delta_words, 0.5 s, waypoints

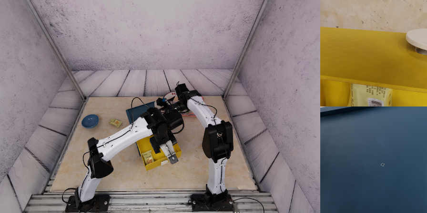R -17 658 502, -85 51 -9, -12 -4 99, 86. L 18 680 329, 16 99 2, -89 15 -43, 57. Camera 892, -1 75 66, 100 1 0

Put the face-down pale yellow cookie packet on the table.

R right 7 down 29 near 1 tipnear 4 cw 1 tipright 4 L right 7 down 42 tipnear 2 cw 1 tipleft 5 open 1
